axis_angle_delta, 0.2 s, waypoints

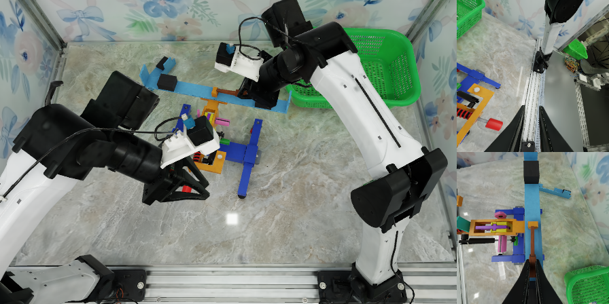R 394 -26 250, 16 54 -82, 97 -25 2, 9. L 151 52 328, -21 -76 -62, -90 -10 43, 23. Camera -2 0 844, 39 1 -92, 0 -100 -1

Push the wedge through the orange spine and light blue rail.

right position: 0.2 0.2 -1.1; rotation: -0.28 0.96 0.03 1.4; gripper: 0.0
left rotation: 0.62 0.76 0.21 0.1; gripper: 2.3
